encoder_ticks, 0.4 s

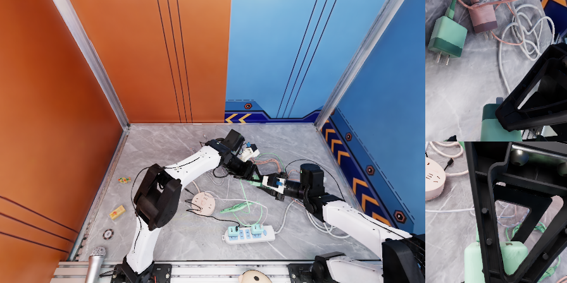R joints 10 74 28 11 -46 -54, 293 -133 133, 45 80 -39, 86 -27 44, 39. L joints -40 122 101 -41 46 -14, 305 -107 139, -20 -75 -62, -52 -46 72, 56. Camera -56 58 793, 65 0 -76, 0 -100 0
2158,2889,2371,2172,1525,1430,39,1595,3434,3193,1581,2571,1883,56

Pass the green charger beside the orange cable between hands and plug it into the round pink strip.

2158,2889,2371,2172,1525,1430,0,1593,3432,3193,1587,2570,1880,55
